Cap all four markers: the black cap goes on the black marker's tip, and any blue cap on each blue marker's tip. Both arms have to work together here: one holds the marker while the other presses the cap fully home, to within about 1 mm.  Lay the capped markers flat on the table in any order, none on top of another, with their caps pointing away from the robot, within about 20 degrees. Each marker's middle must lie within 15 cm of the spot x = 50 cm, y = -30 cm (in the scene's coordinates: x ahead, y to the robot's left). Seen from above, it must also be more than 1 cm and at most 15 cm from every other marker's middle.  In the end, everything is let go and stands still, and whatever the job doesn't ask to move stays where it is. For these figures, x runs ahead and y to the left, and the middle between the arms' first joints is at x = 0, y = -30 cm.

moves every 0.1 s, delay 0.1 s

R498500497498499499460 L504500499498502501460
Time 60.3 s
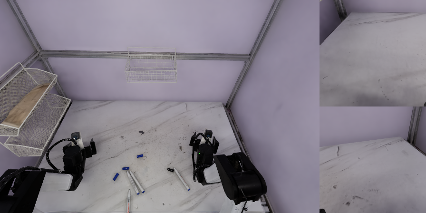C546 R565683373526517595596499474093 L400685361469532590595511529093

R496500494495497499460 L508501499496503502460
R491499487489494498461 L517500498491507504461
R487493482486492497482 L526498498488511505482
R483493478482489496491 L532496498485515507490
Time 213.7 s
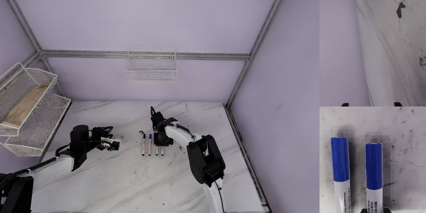C546 R507703368496598520600503504011 L440673369545544578487590457036

R508504503502504496490 L499502499
R508504503502504496490
R508504503502504496490
R508503503502504496490
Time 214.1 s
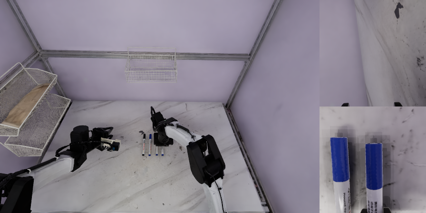C546 R507703368496598520600503504011 L440674369545544578487589457036

R508503503502503496490
R506503502502502497490
R505503501502502498490
R504503501
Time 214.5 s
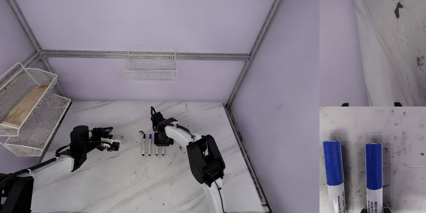C546 R508704368498598521600501502011 L440674369545544578487589457036

R504501501
R503501501
R503501501
R504501501
R503501500
R503500501
R504500501
R504500500
R503500500
R504500500501501498518
R504500500501501498518
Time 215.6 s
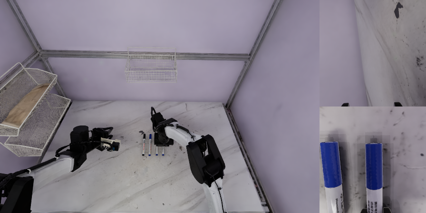C546 R508704368499598522600501502012 L440674369545544578487589457036

R504500500501501498515
R503500500
R503500500
R503500500
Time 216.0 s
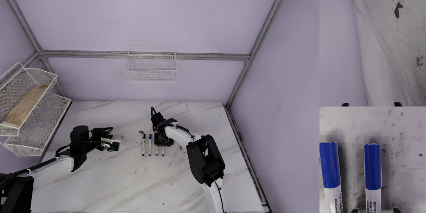C546 R508704368499598522600500501028 L440674369545544578487589457036

R503500500
R502500500
R502492500
R501483500
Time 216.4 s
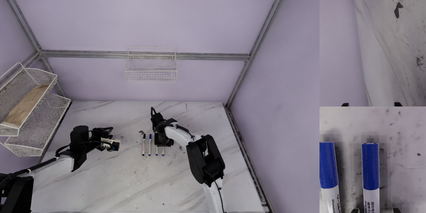C546 R508704368500598522600500501028 L440674369545544578487589457036

R508467501500502500500
R515452502501504500500
R527449505502508501500
R539451504502510501500
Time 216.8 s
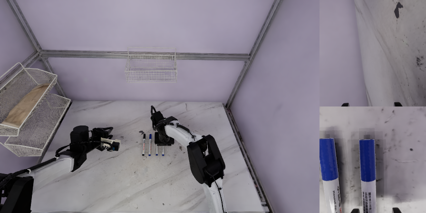C546 R510700368502598520600498500028 L440674369545544578487589457036

R546456504502512501500
R547465503502512501500
R546473501502512500500
R547478499501512500500
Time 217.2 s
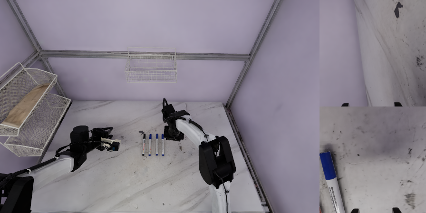C546 R523691370504598521599499488028 L440674369545544578487589457036

R535481498501509500500
R535481499502509500500
R538481499502509500500
R544480499502510500500
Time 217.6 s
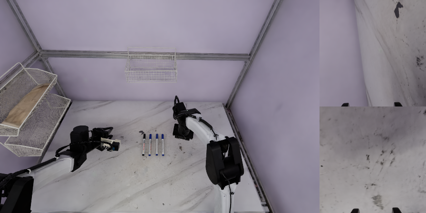C546 R535690371506598520597498477028 L440674369545544578487589457036

R536481500503509501500
R534481499503508501500
R529482498502506500500
R526483499502506500500
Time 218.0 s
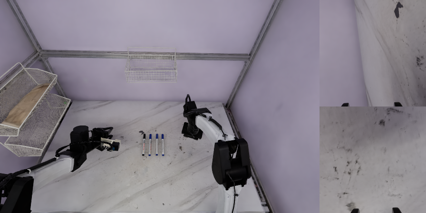C546 R547688371509598519594498467028 L440674369545544578487589457036

R525483499502505500500
R522483499502505500500
R517482499503503500500
R514482499503502500500
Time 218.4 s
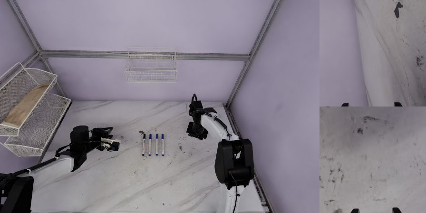C546 R553688371510598518592498461028 L440674369545544578487589457036

R513481499503502500500
R513481499503502500500
R513482499503502500500
R513481500503502500500
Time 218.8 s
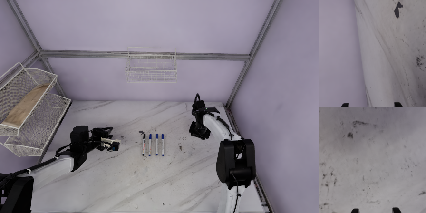C546 R557688371510598518591498459028 L440674369545544578487589457036

R511481500503502500500
R508481500503501500500
R505481501504500500500
R504481501504500500500
